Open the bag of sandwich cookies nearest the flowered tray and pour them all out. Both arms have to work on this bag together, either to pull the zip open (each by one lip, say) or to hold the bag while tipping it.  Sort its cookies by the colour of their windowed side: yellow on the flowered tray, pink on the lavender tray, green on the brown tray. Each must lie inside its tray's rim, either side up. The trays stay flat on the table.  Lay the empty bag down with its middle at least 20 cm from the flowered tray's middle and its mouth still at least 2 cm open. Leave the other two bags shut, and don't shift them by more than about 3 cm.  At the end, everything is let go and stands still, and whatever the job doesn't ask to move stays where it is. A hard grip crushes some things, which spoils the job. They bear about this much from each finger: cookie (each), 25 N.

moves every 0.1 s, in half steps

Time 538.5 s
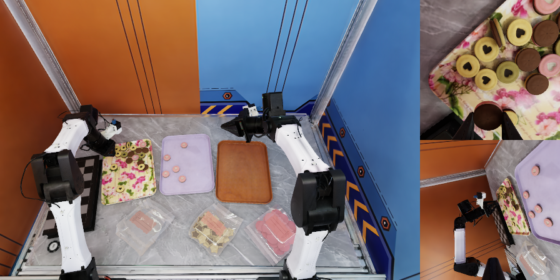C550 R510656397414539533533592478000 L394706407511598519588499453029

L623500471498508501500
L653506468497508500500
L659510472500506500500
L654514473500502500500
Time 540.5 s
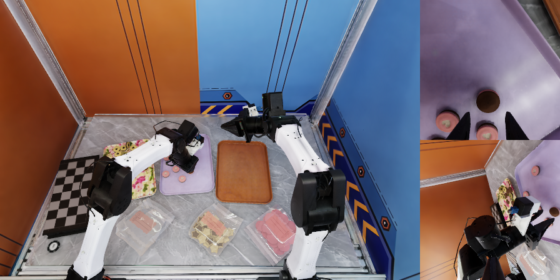C550 R510656397414539533533592478000 L477709391516597519579499439037

L494554495492498506500
L495550494492498506500
L495534494494498505500
L499512498
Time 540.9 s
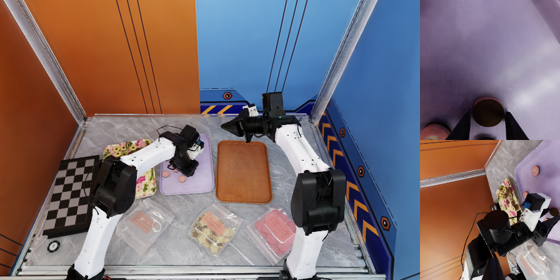C550 R510656397414539533533592478000 L476716390513598515580499440037

hold
L500494503
L500494503
L501494502
L501494502
L501494502
L501494502
L501494502
L501494502
L501496502
L501496502
L501496502
L500482500
L500468500
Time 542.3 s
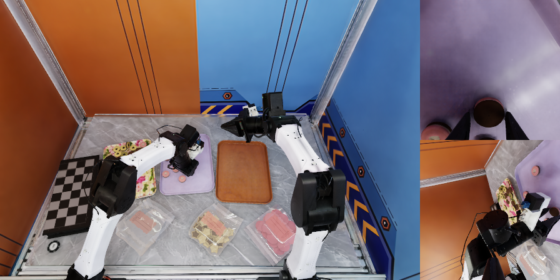C550 R510656397414539533533592478000 L477715391513598516580499440037

L499452498
L498442497
L494454495
L488470491
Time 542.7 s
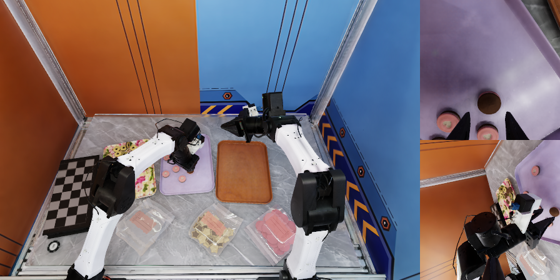C550 R510656397414539533533592478000 L477708392514598517580499440037

L466484495499512506500
L448486504499524508500
L401484521500550513500
L361482534499572518500
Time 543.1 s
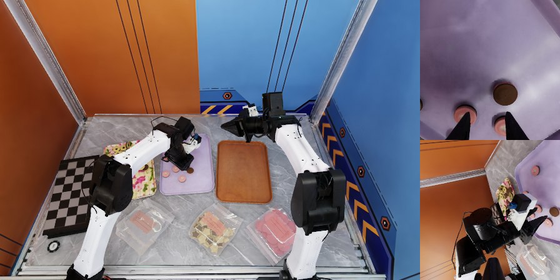C550 R510656397414539533533592478000 L469708394511598514572502431037

L334480541498592521500
L329478542499604523500
L343488534495610524500
L353506524489612526500
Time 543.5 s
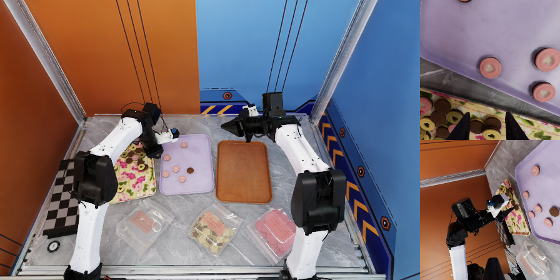C550 R510656397414539533533592478000 L441702405506599515538511408037

L363530517486604525500
L362544513485594524500
L394546502485568516500
L426542500487548510500
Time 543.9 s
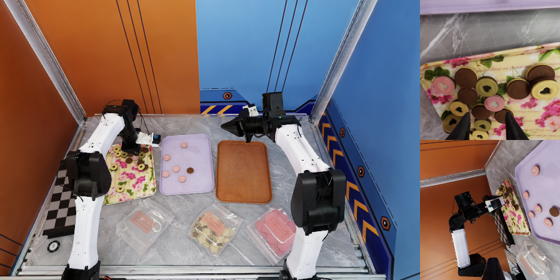C550 R510656397414539533533592478000 L420706410500599511501510401037

L468532491489530506500
L493522488491520502500
L506516485492514499500
L506516485492508499500
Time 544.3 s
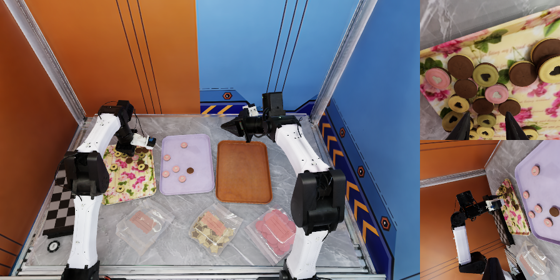C550 R510656397414539533533592478000 L416707411499600510493510401037

L506516485492506499500
L506516485492504499500
L505516486492504499500
L506516488493502498500
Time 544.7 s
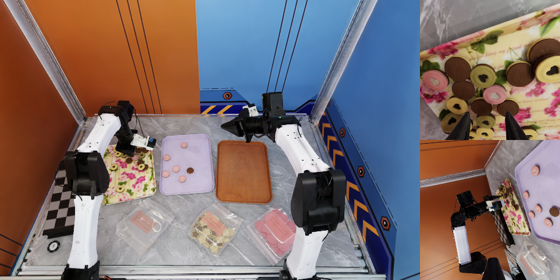C550 R510656397414539533533592478000 L417708410499600508491508401037

L504514489494502499500
L502510493
L503504498
hold
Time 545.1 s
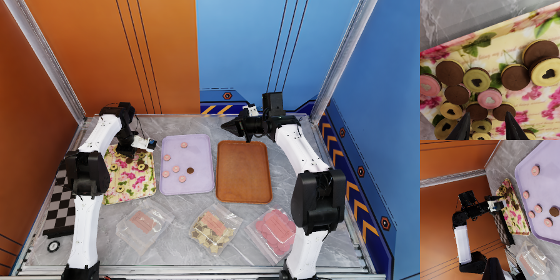C550 R510656397414539533533592478000 L417709409499600506490506401037

hold
L506512498500490497500
L510524497500480497500
L509532498500480497500
L508520511508484497500
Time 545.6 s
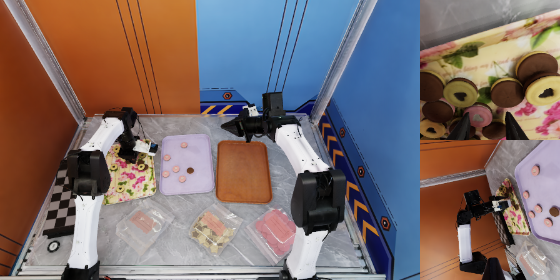C550 R510656397414539533533592478000 L418715406499600502495502400037

L506508518510490497500
L505512516509492498500
L504512515509494498500
L504512515506496498500
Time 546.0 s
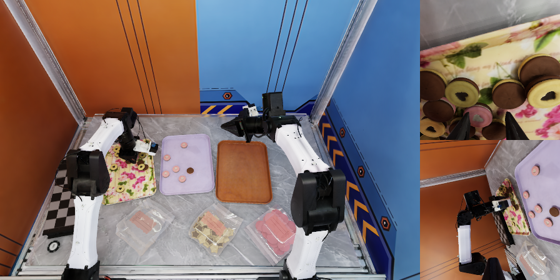C550 R510656397414539533533592478000 L418715406499600503497503400037

L504512515506496498495
L504510515506496498495
L502510513506496498495
L503512510504496499495
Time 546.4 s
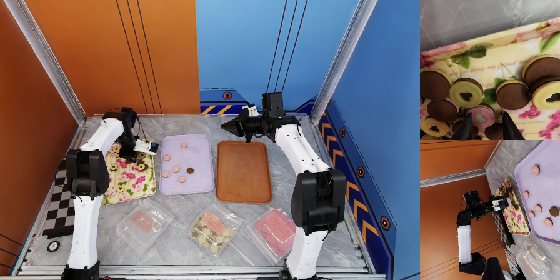C550 R510656397414539533533592478000 L418715407499600505498505400030

L503510508
L502510506
L502510503
L502510503
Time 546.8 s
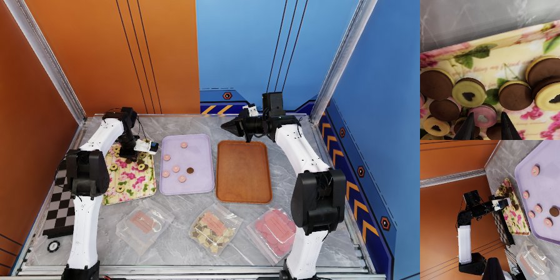C550 R510656397414539533533592478000 L418715408500600505499505400028

L502510503
L502498503
L502486503
L502460503
L502434506
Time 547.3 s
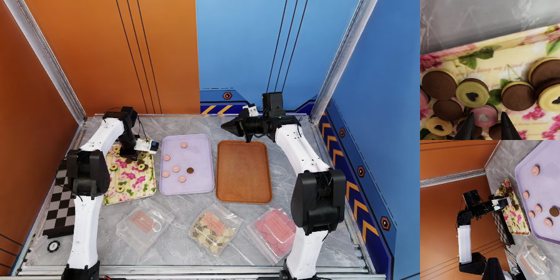C550 R510656397414539533533592478000 L418714409500600506499506400028

L500438500
L497448492
L495470484
L496474488
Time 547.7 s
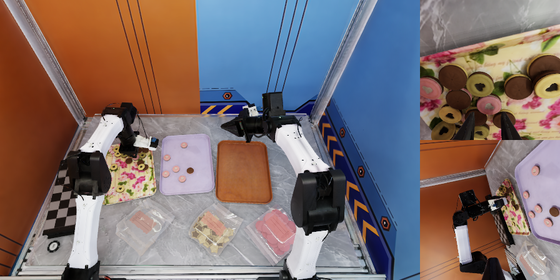C550 R510656397414539533533592478000 L419710409500600506499506400028

L495472494
L496472495
L496476498
L496480498
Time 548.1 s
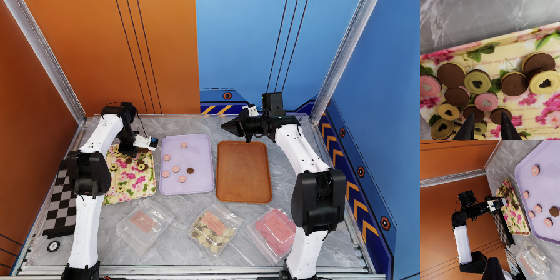C550 R510656397414539533533592478000 L419709408500600505499505400028

L497484500
L497486502
L498486504
L498488504
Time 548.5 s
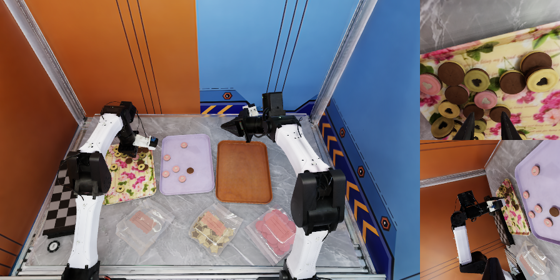C550 R510656397414539533533592478000 L419708408500600505499505400028

L500490503
L498492501
L498494501
L498494501
L500494500
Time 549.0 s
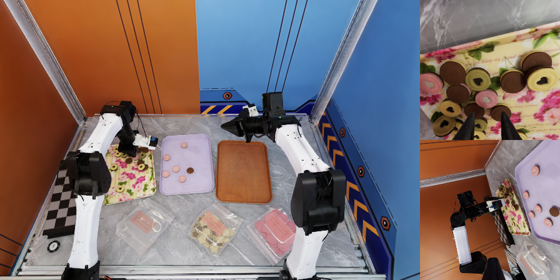C550 R510656397414539533533592478000 L419707408500600506499506400028

L500496500
hold
L498504501
L498506501
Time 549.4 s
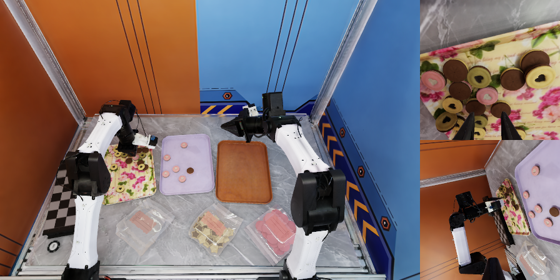C550 R510656397414539533533592478000 L419706408500600506499506400028

L498506501
L500506500
L496516505500502500508
L493526508498504501508
L495532506
L498542504
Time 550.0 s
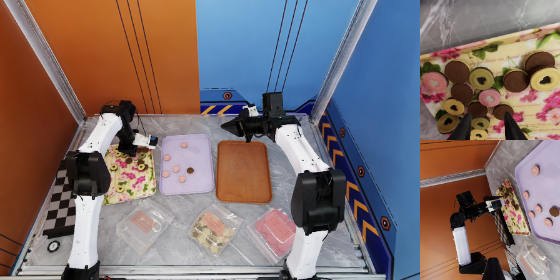C550 R510656397414539533533592478000 L419708409500600507499507400035

L498540501
L500528503
L499516506
L498514504
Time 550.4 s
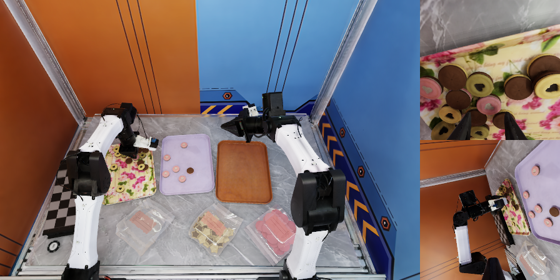C550 R510656397414539533533592478000 L419710409500600507499507400035

L497514500
L499514498
L499514498
L499514498
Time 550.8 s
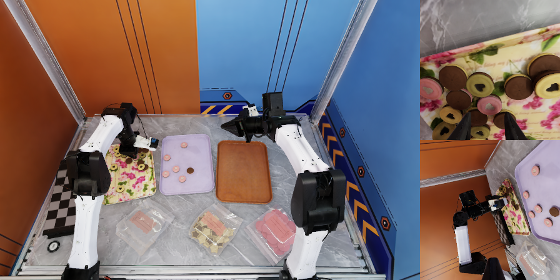C550 R510656397414539533533592478000 L419710409500600507497507400035

L499514498
L499514498
L499512498
L499510498
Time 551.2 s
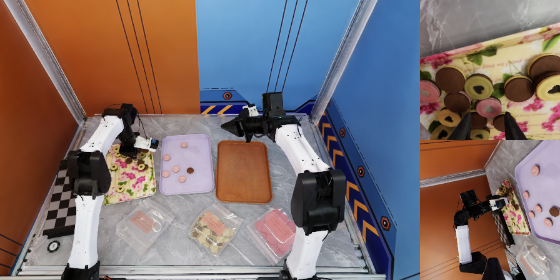C550 R510656397414539533533592478000 L419712409500600506497506400035

L500504500
L500500500
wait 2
L498506501
L497514500
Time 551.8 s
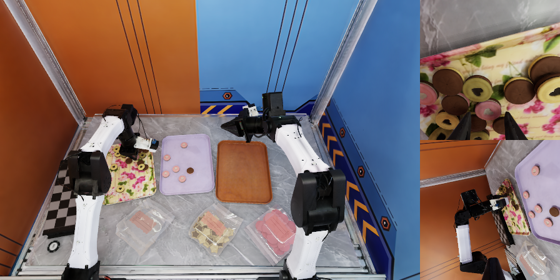C550 R510656397414539533533592478000 L419712409500600506497506400035

L497520500
L497522500
L497512502
L498510504
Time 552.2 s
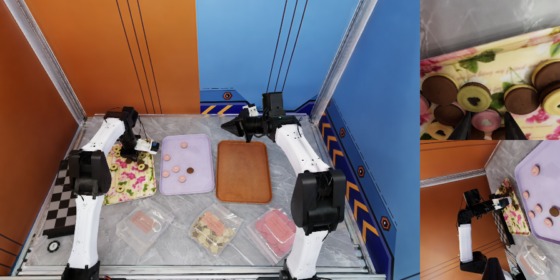C550 R510656397414539533533592478000 L418716409500600505497505400035

L498506501
hold
L498498501502500499495
L497498500502500499495
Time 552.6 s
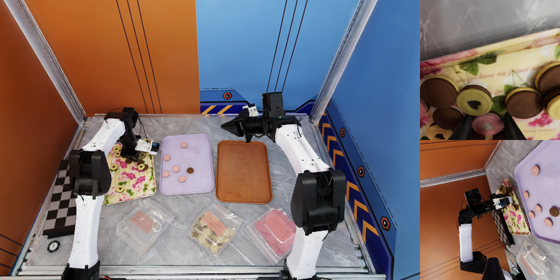C550 R510656397414539533533592478000 L418716409500600506497506400032

L497500500502500499495
L497498500500500500495
hold
hold
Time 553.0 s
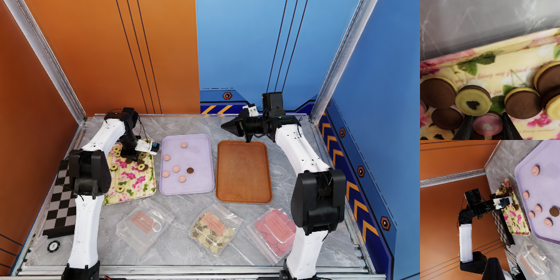C550 R510656397414539533533592478000 L418716409500600506496506400029

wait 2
L497486500
L498474501
L498448501
L500426500
L502442496
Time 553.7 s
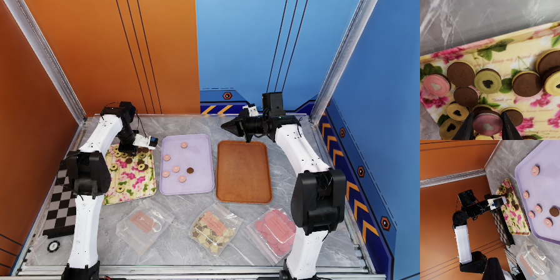C550 R510656397414539533533592478000 L418708412500599511497511401029

L502476483493500500500
L502506476487500500500
L502516479487500500500
L502514483490500500500
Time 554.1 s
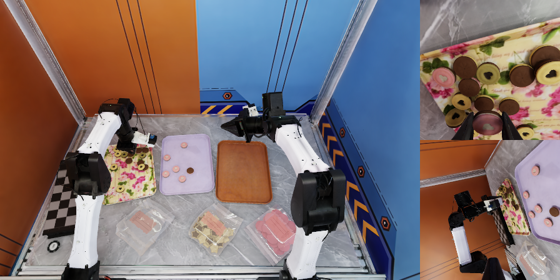C550 R510656397414539533533592478000 L418706411500600509497509400029

L503512488493500500500
L504506492
L504502495
L505502496
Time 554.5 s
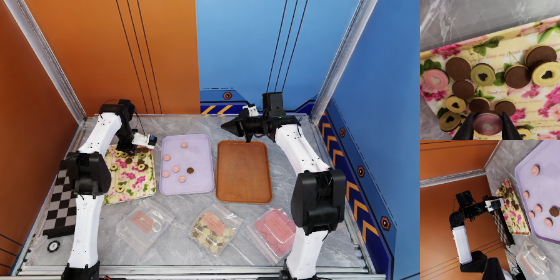C550 R510656397414539533533592478000 L418706410500600507497507400029

L503502498
L503500498
hold
L516498488499490498500
L529496479500480500500
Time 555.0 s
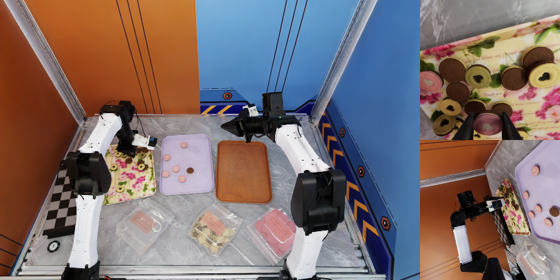C550 R510656397414539533533592478000 L418709407499600503499503400029

L558488457503454500500
L589460449513436500500
L619438442522412503500
L634444435524396502500
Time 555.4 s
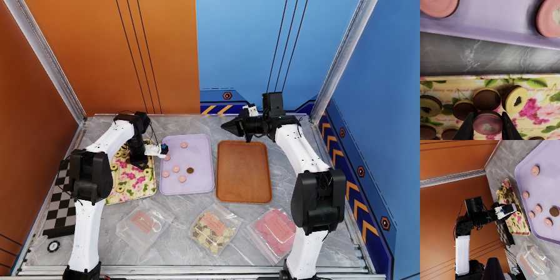C550 R510656397414539533533592478000 L432711393496600496525498403029

L631460435524386502500
L621470435521382502500
L602484446521390502500
L588494454520402500500
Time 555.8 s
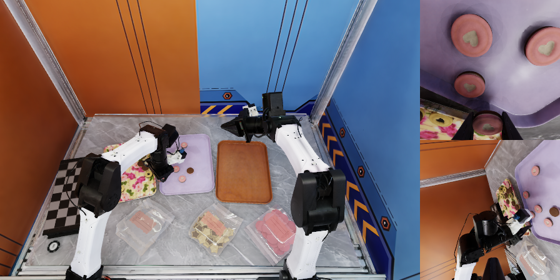C550 R510656397414539533533592478000 L452712378492600496566502425029

L558506477519428498500
L535514497520452497500
L515506516520470497500
L506496525519482496500
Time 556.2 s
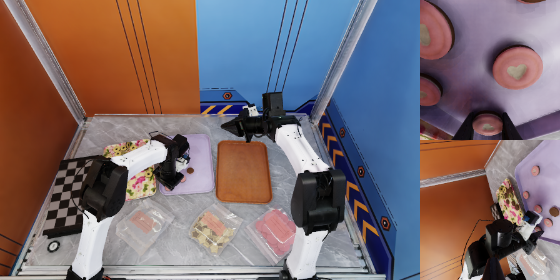C550 R510656397414539533533592478000 L458716373491600496580505441029

L505494526518488497500
L503494525516492498500
L503494525516494498509
L503494525514496499509
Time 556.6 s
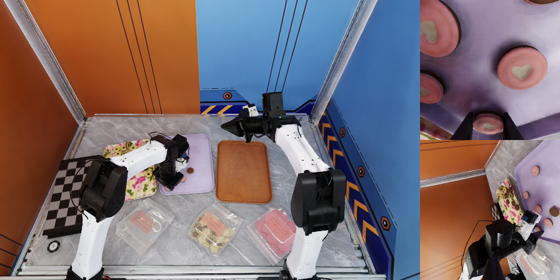C550 R510656397414539533533592478000 L457716373491600497582506443034

L505494524513496498506
L507494522512496496500
L508494521511498494500
L509494518511498494500
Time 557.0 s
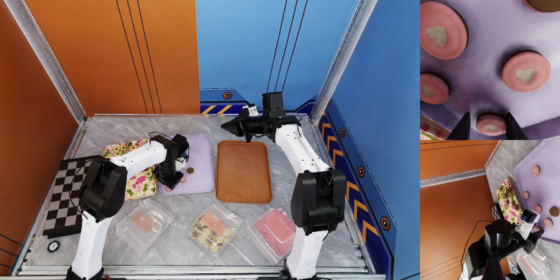C550 R510656397414539533533592478000 L457716374491600500583507444037

L506494515508500497500
L506496511506500498500
L503494508
L498496497
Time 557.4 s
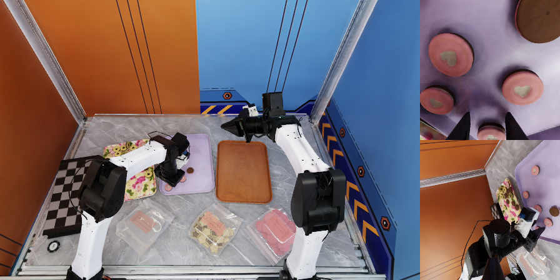C550 R510656397414539533533592478000 L459716377494600505583507445037

L491496492
L493496490
L493496490
L493496490
L495496494
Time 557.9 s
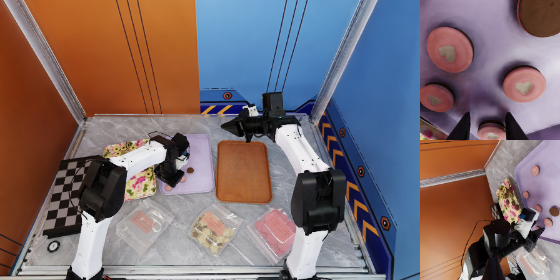C550 R510656397414539533533592478000 L458716376493600504583508445037

L498496497
L499496498
L500496500
hold
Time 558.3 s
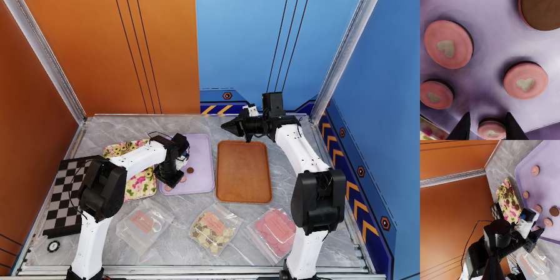C550 R510656397414539533533592478000 L458716376492600503583508445037

L501496502
L501496504
L502496503
L502496503
L502496503
L502496503
L502482503
L502468503
L502450503
